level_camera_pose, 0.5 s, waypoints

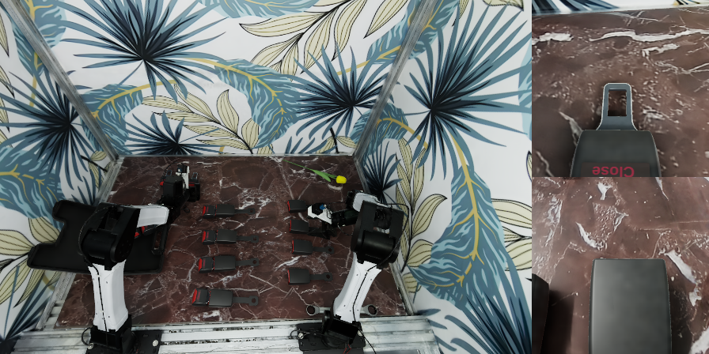R 201 849 433, -79 60 7, 9 -1 100, 65. L -289 854 612, 5 52 85, 100 -1 -6, 72. Camera 894, 3 79 61, 100 -4 0
R550712358421560507509499600065 L428714403505552585600499494072

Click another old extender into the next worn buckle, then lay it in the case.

R546716360419558509510499599066 L428716407506551586600500493072
